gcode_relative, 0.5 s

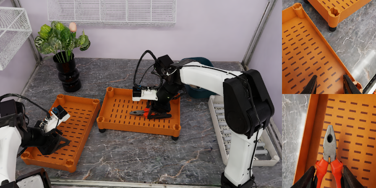R 301 -44 99, -3 49 -87, 100 4 -2, 47. L 175 264 104, 45 -47 -76, -72 -70 1, 40. Camera -249 -4 768, 69 -1 -72, 0 -100 1

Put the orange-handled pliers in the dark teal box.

T1 G91 G1 X90.8 Y-60.7 Z47.3 A-0.4 B-2.3 C-25.2 S3.4
T2 G91 G1 X0.0 Y0.0 Z0.0 A0.0 B0.0 C0.0 S40.0
